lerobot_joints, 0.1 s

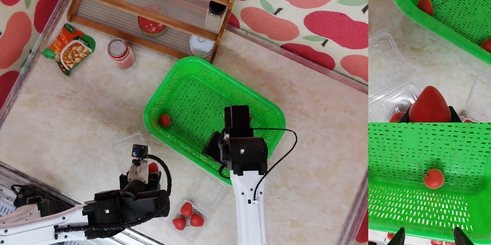R joints 27 128 123 -85 -9 32, 372 -85 133, -8 14 -99, -9 -99 -13, 54. L joints -55 89 65 -47 -19 -74, 242 56 124, 44 -7 -89, 31 -92 23, 36. Camera 335 -3 966, 9 4 -100, 43 -90 0
{"right_j1.pos": 26.8, "right_j2.pos": 128.0, "right_j3.pos": 123.1, "right_j4.pos": -85.4, "right_j5.pos": -9.2, "right_j6.pos": 31.8, "right_grip.pos": 58, "left_j1.pos": -54.9, "left_j2.pos": 89.2, "left_j3.pos": 65.4, "left_j4.pos": -47.0, "left_j5.pos": -19.4, "left_j6.pos": -74.1, "left_grip.pos": 39}

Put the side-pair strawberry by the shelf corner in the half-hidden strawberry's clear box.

{"right_j1.pos": 26.0, "right_j2.pos": 132.0, "right_j3.pos": 125.5, "right_j4.pos": -86.7, "right_j5.pos": -7.8, "right_j6.pos": 35.9, "right_grip.pos": 58, "left_j1.pos": -56.0, "left_j2.pos": 88.6, "left_j3.pos": 63.0, "left_j4.pos": -51.0, "left_j5.pos": -15.9, "left_j6.pos": -77.6, "left_grip.pos": 37}
